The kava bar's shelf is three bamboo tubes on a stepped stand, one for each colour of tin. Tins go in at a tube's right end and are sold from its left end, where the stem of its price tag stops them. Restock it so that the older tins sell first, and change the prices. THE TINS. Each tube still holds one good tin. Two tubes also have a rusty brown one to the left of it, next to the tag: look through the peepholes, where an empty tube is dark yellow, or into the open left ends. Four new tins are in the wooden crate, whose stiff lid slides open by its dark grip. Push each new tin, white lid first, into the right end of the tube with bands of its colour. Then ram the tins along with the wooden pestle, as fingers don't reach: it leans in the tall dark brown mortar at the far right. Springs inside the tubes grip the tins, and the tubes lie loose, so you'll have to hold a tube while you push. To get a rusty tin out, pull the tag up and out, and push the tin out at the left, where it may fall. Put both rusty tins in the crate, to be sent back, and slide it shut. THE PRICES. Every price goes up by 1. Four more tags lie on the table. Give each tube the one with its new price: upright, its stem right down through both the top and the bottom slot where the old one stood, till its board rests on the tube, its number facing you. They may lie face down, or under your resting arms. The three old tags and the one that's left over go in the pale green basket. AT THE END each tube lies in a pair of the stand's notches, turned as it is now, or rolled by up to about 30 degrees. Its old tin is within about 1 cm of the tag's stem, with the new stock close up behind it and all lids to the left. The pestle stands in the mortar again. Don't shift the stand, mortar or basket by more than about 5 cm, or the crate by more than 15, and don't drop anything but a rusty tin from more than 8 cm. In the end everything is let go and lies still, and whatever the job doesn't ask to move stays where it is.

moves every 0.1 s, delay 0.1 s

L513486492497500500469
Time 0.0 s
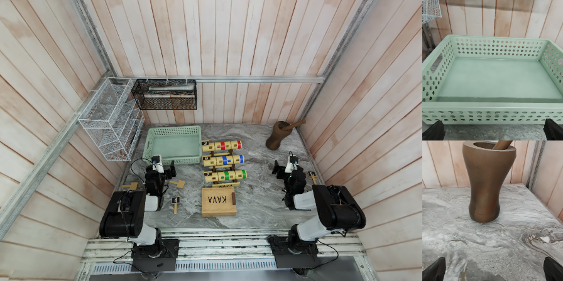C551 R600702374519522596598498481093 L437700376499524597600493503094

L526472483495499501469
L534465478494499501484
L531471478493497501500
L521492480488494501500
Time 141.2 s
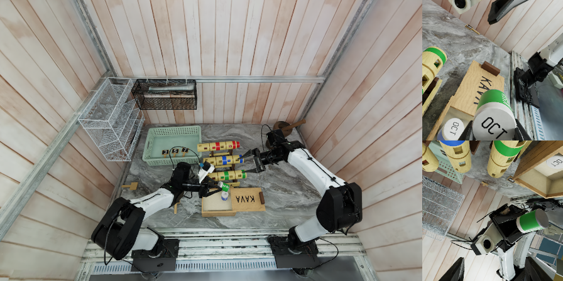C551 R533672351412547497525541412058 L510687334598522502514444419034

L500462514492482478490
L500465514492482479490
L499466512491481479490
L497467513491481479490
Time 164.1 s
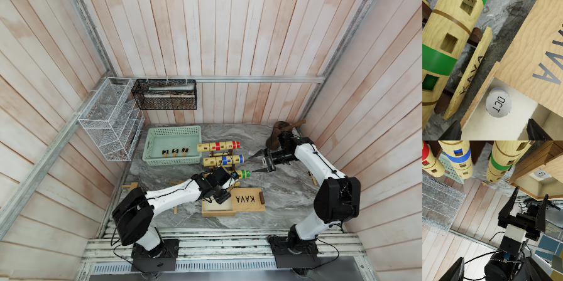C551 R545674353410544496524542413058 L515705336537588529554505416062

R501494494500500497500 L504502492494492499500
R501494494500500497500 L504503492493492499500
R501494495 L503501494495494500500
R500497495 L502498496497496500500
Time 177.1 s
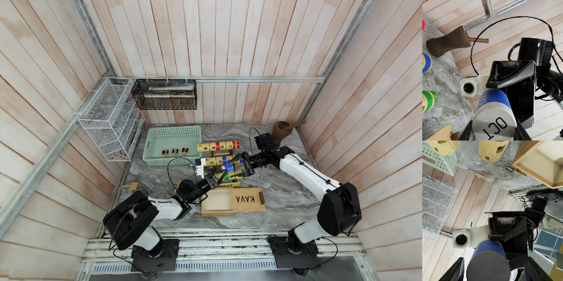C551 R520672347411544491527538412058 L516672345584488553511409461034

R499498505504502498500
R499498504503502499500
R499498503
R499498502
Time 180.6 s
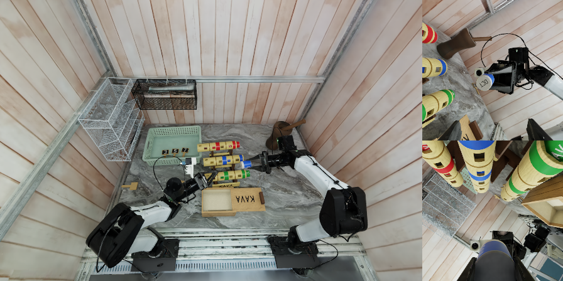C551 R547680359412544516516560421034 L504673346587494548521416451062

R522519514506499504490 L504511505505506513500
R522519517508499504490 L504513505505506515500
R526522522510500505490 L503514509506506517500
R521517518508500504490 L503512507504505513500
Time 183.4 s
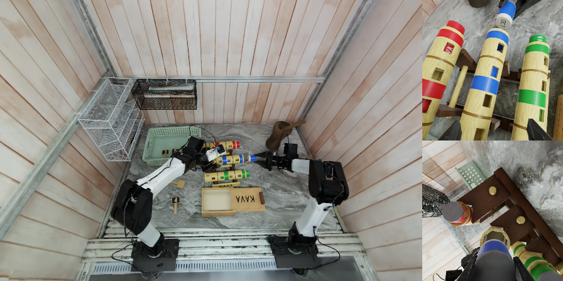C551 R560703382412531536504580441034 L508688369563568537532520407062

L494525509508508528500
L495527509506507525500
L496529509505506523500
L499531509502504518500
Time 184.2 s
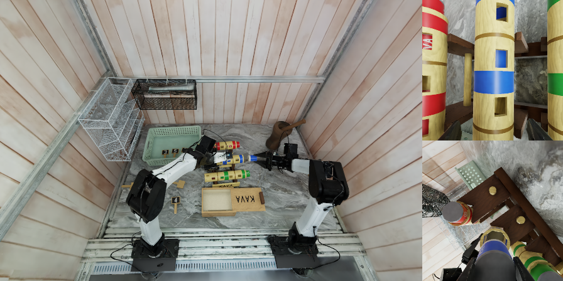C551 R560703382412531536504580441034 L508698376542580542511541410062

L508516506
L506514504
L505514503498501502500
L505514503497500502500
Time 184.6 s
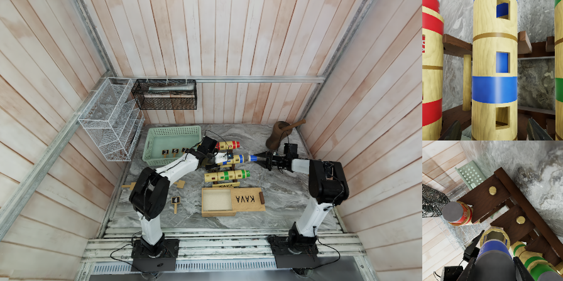C551 R560703382412531536504580441034 L510701378542580543511543410062

L506515504497500502500
L507516504497500502500
L506517503497500502500
L505514501
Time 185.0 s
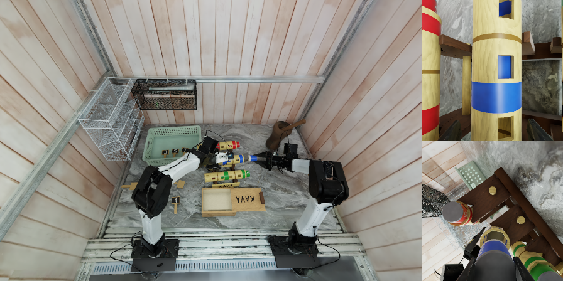C551 R560703382412531536504580441034 L511703379542580543510542410062

L504511500
L503508500
L503508500
L502509499
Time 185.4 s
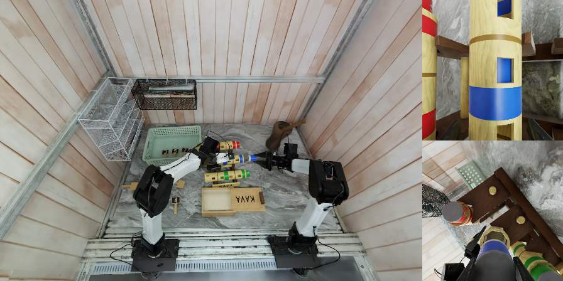C551 R560703382412531536504580441034 L511704379542580543510543410062

L501509498
L500507497
L499504498
L499502498
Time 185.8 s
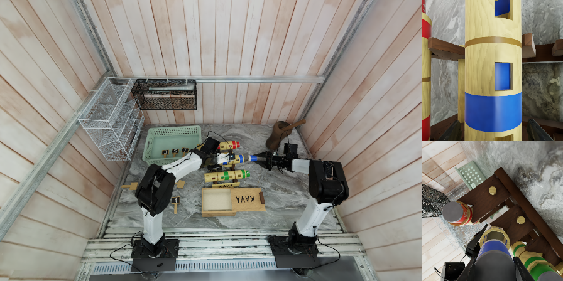C551 R560703382412531536504580441034 L512705380541581542510542410062

L498502498
L499502498
L499502499
hold
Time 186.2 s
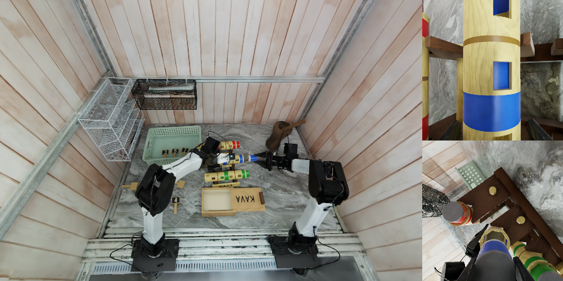C551 R560703382412531536504580441034 L512706379541582541510541409062

hold
hold
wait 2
R496501501 L499499501501501499472
R493502501 L499499502501501499472
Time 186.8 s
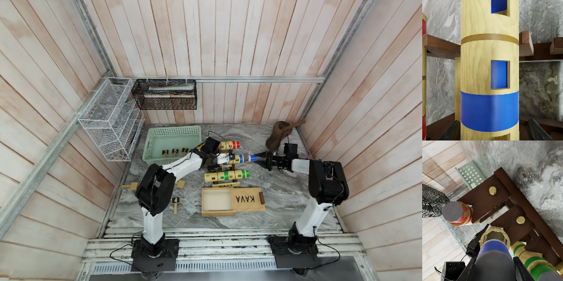C551 R560703382412531536504581441034 L512706379540582541510541409049

R491502502 L498499503501502498486
R490502502500501499490 L499501500500502498490
R490503501 L500500500500503498490
R490504501499501499490 L500500500500502498490
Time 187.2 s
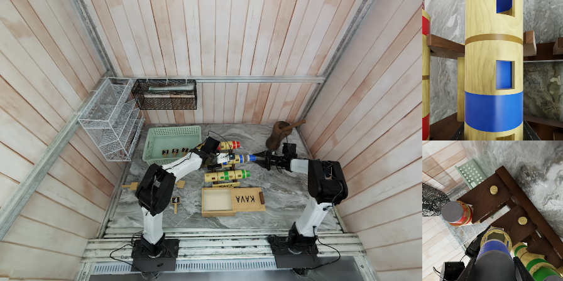C551 R558703382412531535505581442034 L512706380540582542510541409046

R490505501499500499490 L501500500500502498490
R492505500
R495504501
R498502502
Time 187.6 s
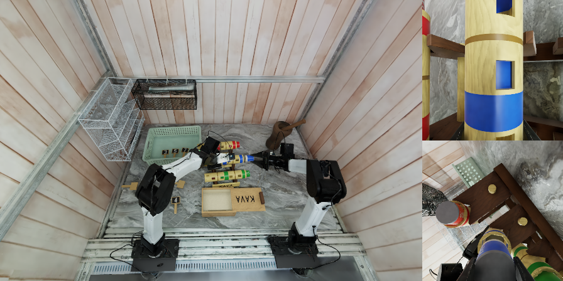C551 R556704382411531534506581441034 L512706380541581541510541409046

R498501502
R498501502
R498501502
R498501501
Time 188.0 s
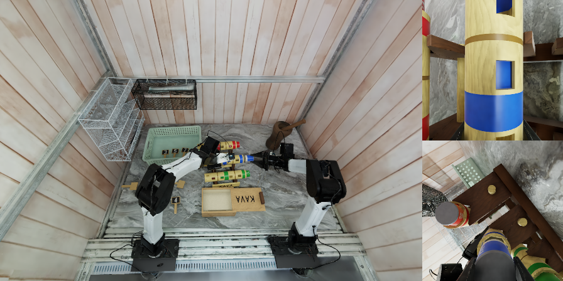C551 R555704383411531534506581441034 L512705380541581541510541409046

hold
hold
hold
R500501498
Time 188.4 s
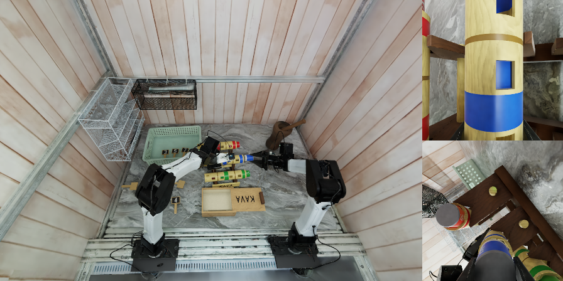C551 R555704383412532535505581441034 L512705380541581541510541409046

R500501498
hold
hold
hold
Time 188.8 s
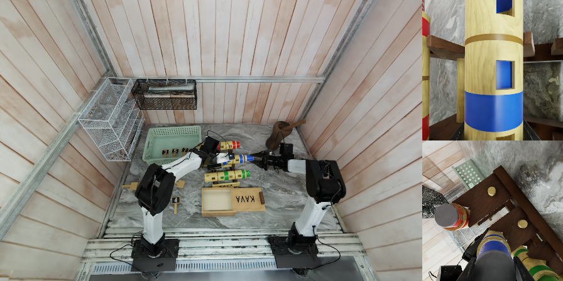C551 R555704383412532535505580441034 L512705380542581541510540409046

R499498498
R498497497
R496496498501498500490
R494495499
R493494500
R493494501502498500490
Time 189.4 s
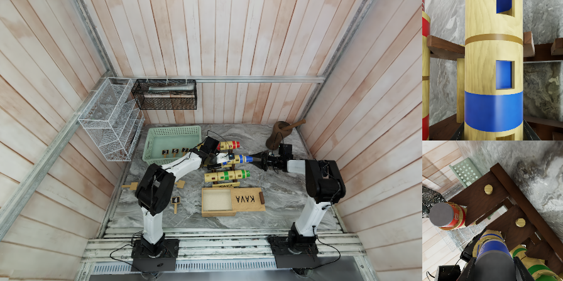C551 R554705382412532534506580440034 L512705380542581540510540409046

R491495501502497500490
R491495502502497500490
R490494503502497500490
R487495503502496500490
R484495502503495500490
R482495502503494500490
R479495502503494500490
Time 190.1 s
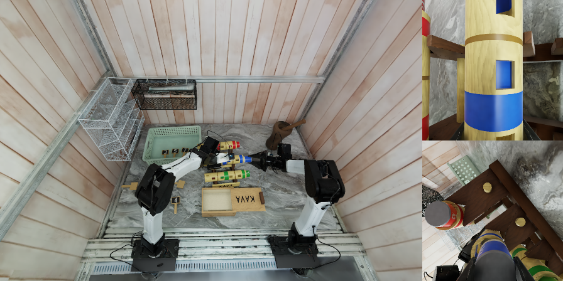C551 R552705382411532533507580440034 L512705380542581541510540409046

R479494501503493501490
R480493500503493501490
R481493500503494501490 L502500499
R482493499502494501490 L503500499
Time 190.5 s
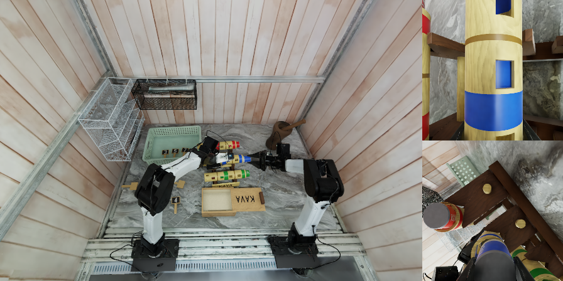C551 R552705382411533533508580440034 L511706380542581541510541409046

R482493499502494501490 L502500499
R482493499502494501490
R482493499502494501490
R482493499502494501490
R482493499502494501490
R483493499502494501490
R482493499503494501490
R482493499503494501490
R482493499503494501490
R482493499503494501490
R483493499503494501490
R488493499502495501490 L501500500500500500518
R494493500502497501490 L500500500500500500518
R499493500502499501490 L499500500500500500512
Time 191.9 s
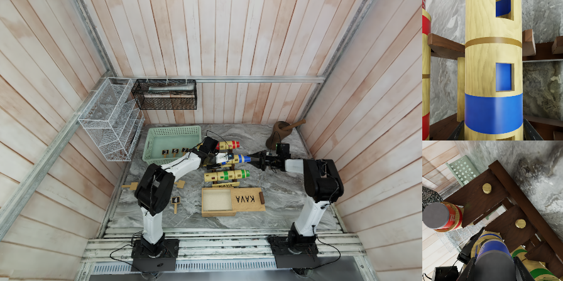C551 R551705382411533532508580440034 L511705380543580541510541409056

R510494502502501501490 L497502498
R515494503501503501490 L497503497
R518494502501504501490 L497502497
R520493501501504501490 L497501498
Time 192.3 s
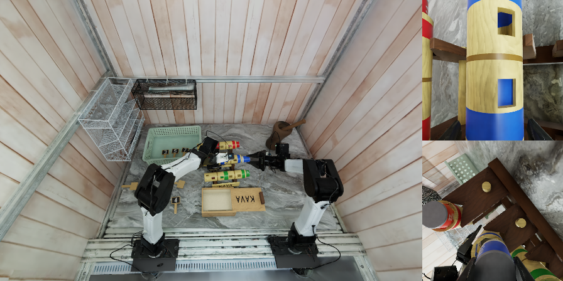C551 R552706382412533533508580440034 L512705380544580541510542410062

R518491500501503501490 L496501498
R514489500502502501490 L496501498
R512487498503500501490 L497501498
R511486497503500501490 L497501498
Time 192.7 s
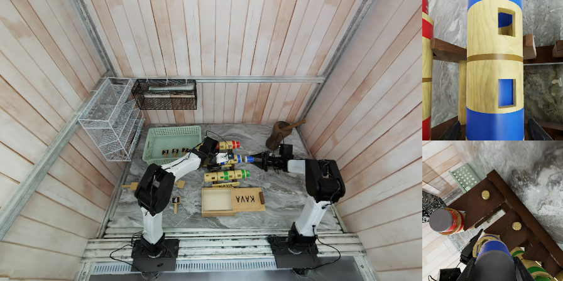C551 R556707383413534536505579438034 L512705380544580541510542410062

R511484497504499501490 L497501499
R511482497504499501490 L497500500
R511482497504498502490 L498499501
R509482497504498502490
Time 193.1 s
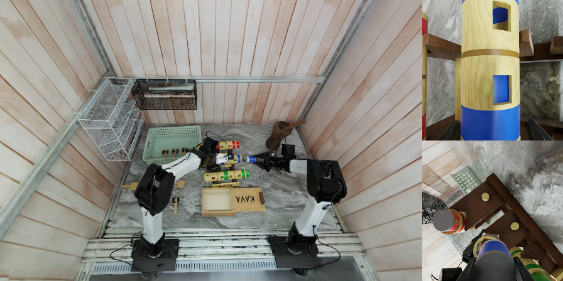C551 R559707382414535537505578438034 L511706380542581540509540409062

R507482499504498502490 L500498501
R504481500505498502490 L501498501
R503480500505498502490 L501497501
R503480501505498502490 L501497501
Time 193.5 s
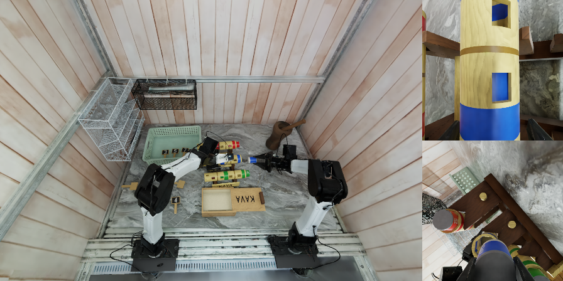C551 R560707381414535536505578437034 L511706380542581540509540409062

R503480501505498502490 L501497501
R502482502505499501490 L501497501
R501488502504499501490 L501498501
R500495501 L501498501
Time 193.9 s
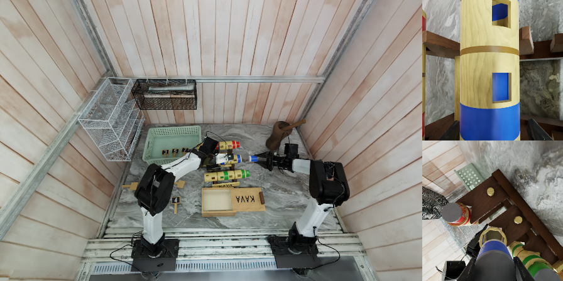C551 R561702382413532537505581441034 L511706380542581540509540409062

L501498501
L501498501
R501502501 L501498501
R500502501 L500498501
R500502501 L501498501
R500502501 L500498501
R500502501 L501498501
R500502501 L501498501
R500502500 L501498501
R500502501 L500498501
R500502501
R500502501
R493504501 L501498501500501500473
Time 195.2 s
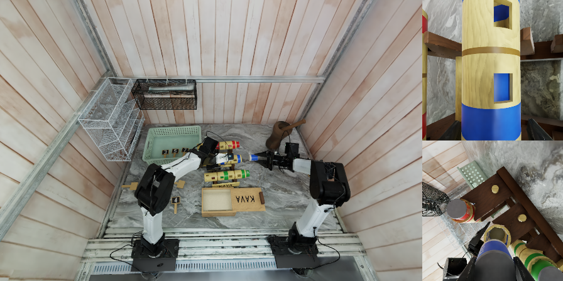C551 R561701382412531537505581442034 L511706380542581541509541409062

R487506501 L500497501500501500473
R484508501498501500490 L500497502501501500484
R482511499497501500490 L500501498499501500490
R487514497496502499490 L501500498499501499490
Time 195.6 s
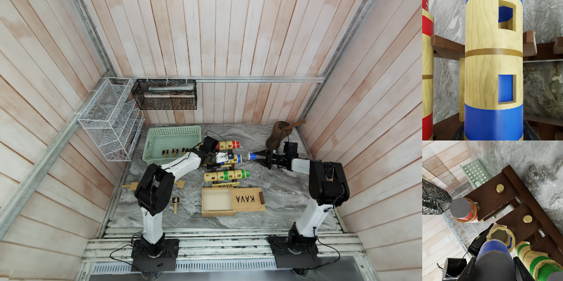C551 R557700383412529536504583444034 L511705380542581541509542410046

R490514497496502499490 L501500499499500499490
R491513498496501499490
R490513498496500499490
R489514498496500499490
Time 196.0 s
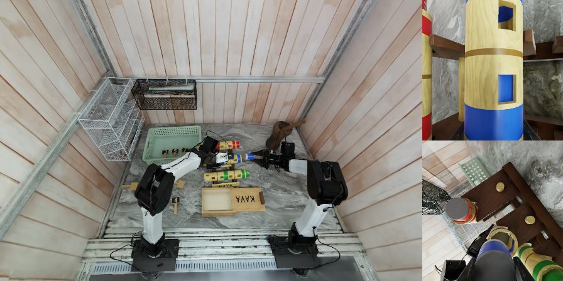C551 R555701383411530536504582443034 L511705380542581541509542409046

R489512499497500498490
R491510499
R494508500
R497508500
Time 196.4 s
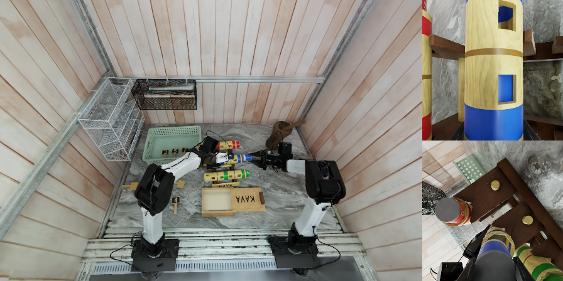C551 R552702383411530534505581442034 L511705380542581541508541409046

R498508500
R498508500
R498507500
R498507499
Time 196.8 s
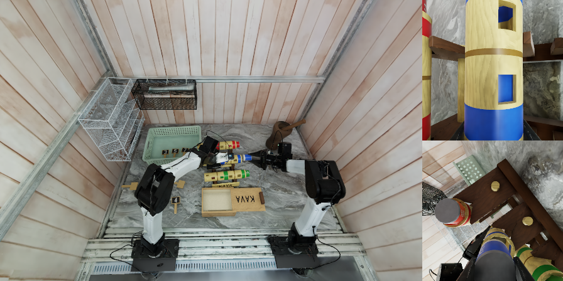C551 R552703383411531535505581442034 L511705380543581540509541409046

R498505499
R499504498
R500504498
R500503498
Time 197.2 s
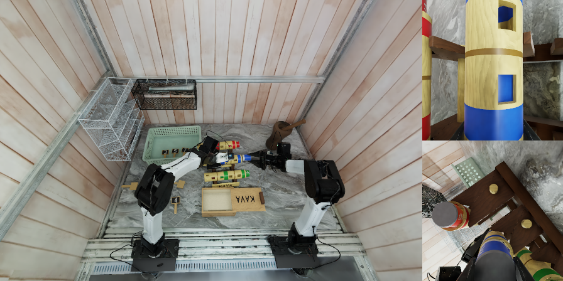C551 R552704383412532535506581441034 L511705380543581540509541409046

R500502498
hold
hold
hold
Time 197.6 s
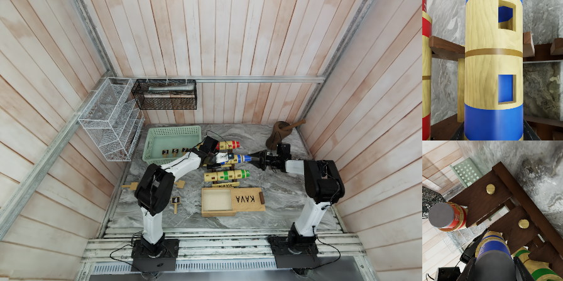C551 R552704383412532535506580440034 L511705380543581540509541409046

hold
R499497499
R499495498501499501490
R497495498
R495494498502498500490
R493494499502497500490
R492494499502497500490
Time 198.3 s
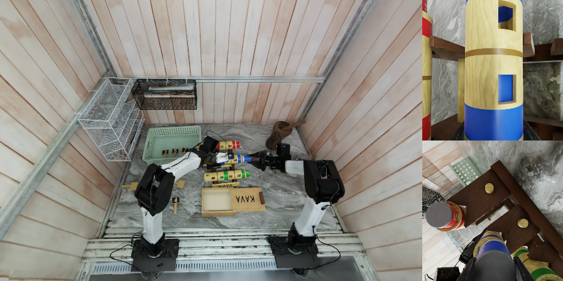C551 R551705382412532534506580440035 L511705380543581541509541409046

R491494500502497500490
R491494501502497500490
R489494501502496501490
R490494501502496501490
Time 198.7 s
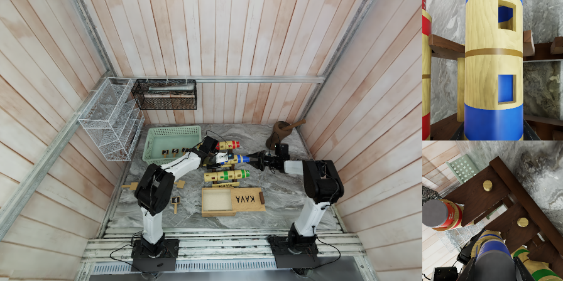C551 R549705382412533533507580440035 L511705380542581540509540409046

R491493502502496501490
R492493501502497501490 L502499500
R493493501502497501490 L502499501
R493493501502497501490 L501499501
R493493501502497501490 L501499501
R493493501502497501490 L501499501
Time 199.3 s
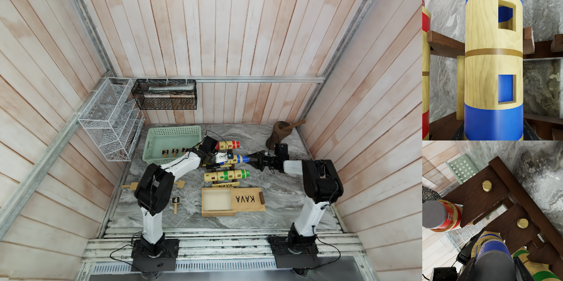C551 R549705382412533533507580440035 L511705380542581540510540409046

R493493500502497501490 L501499501
R494494499502497501490 L501499501
R494494499502497501490 L502499501
R495495498502497501490
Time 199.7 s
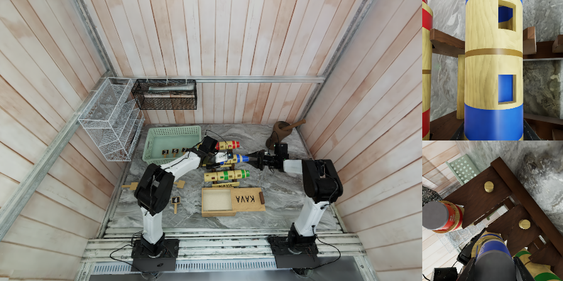C551 R549705383412533533508580441035 L510705380542581540511540409046

R495496498501498501490 L502500500
R496497497 L503500499
R496497497 L503501498
R496497497 L502501498
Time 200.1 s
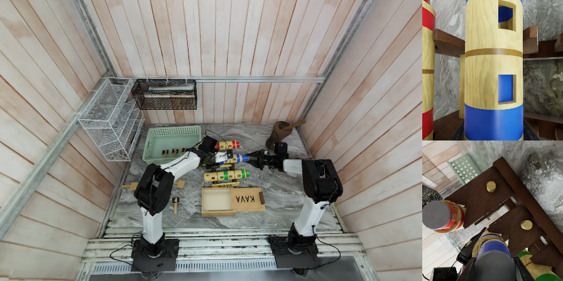C551 R548704383412533533508581442035 L510705381542581541510541409046

R496497497 L502500499
R496497497 L502500499
R496497497 L502501498
R496497497 L502501499
R496497497 L502501499
R496497497 L502501499
R502497497500499502490 L501500500500501500518
R507497498500501502490 L500499501501500500518
R512498499499503502490 L499499500500500500512
R524500502499507501490 L491504500498498502500
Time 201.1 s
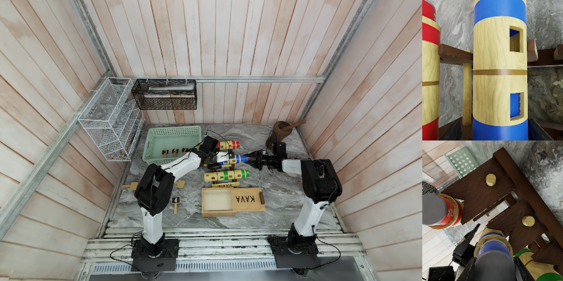C551 R546704382410532530509581442035 L513703381545578542508543410062

R530500503498508500490 L486507500496497503500
R532500501498508500490 L485508499496496504500
R531500501498508499490 L484508499496496504500
R528499499499507499490 L486508498496496504500
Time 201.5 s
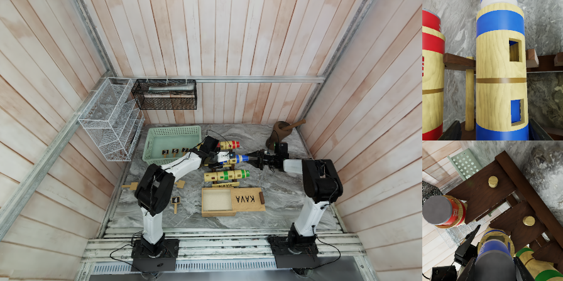C551 R549703383410531532507581442035 L514703381547577543508544411062

R526498497499506499490 L487508498496497504500
R527497497500506499490 L488507498497497504500
R528497497500506498490 L491504499498497503500
R527497497499506498490 L495502499
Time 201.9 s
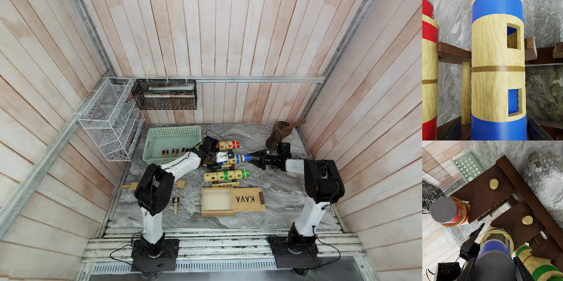C551 R552703383411530533506581442035 L512704381544580541508542410062

R524498497499506498490 L498501500
R521498498499505499490
R519498499500505499490
R519498499500505499490
